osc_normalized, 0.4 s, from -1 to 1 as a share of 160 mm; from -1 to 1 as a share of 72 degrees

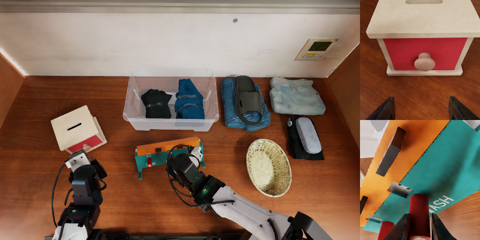R 272 9 98, 59 44 -67, -33 -63 -71, 16. L 265 322 111, 75 46 -48, 52 -85 0, 46. Camera 60 -15 820, 47 -1 -88, 0 -100 1

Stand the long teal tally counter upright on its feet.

[0.025, -0.025, -0.101, -0.006, -0.155, -0.041, 0.95, 0.000, 0.000, 0.000, 0.000, 0.000, 0.000, 0.04]
